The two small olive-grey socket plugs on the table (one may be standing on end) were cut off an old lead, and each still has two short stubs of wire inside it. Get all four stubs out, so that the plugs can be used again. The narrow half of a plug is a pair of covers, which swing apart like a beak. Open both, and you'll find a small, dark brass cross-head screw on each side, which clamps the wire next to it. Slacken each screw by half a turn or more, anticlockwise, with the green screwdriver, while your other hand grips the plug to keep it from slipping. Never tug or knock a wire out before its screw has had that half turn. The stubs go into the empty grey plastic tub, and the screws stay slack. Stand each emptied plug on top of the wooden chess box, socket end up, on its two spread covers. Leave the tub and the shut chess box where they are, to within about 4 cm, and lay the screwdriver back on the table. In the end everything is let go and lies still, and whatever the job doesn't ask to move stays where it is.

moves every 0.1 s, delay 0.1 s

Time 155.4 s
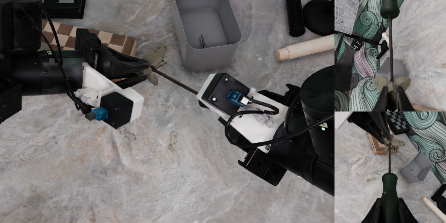C563 R525599299455559567548453574023 L497605321585542531478583448014

R485495507531487482490 L514485481501511494490
R485495506531487482490 L514486481501511494490
R485495506530487482490 L514485481501511493490
R484496505530487481490 L514485481500512493490
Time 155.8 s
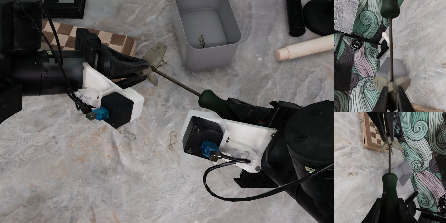C563 R525599300460548578525424560023 L497605321585542531478583448014

R484496504530487481490 L515485480500512493490
R484496504530487481490 L515484480501512493490
R485495503529487482490 L515483480501512493490
R485495502529486482490 L515483479501512493490
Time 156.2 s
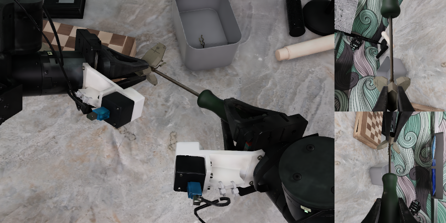C563 R525599301462535586499407537023 L496605321584543532478583448014

R485495501529486482490 L515483479500513493490
R486495501529486481490 L516483478500513492490
R486496500528486482490 L516482477500514492490
R487496499526487482490 L517482476500514492490
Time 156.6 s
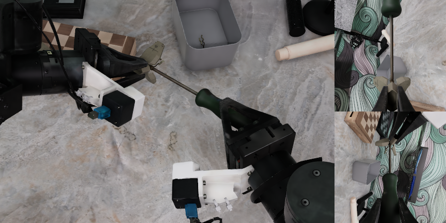C563 R524599302461520590475404511023 L496606322584543534478583448014

R487496498522488486490 L517483475499515492490
R488497498517489489490 L518483474499515492490
R488498498511490494490 L517484474499515492490
R488499497507491498490 L517485473498515492490
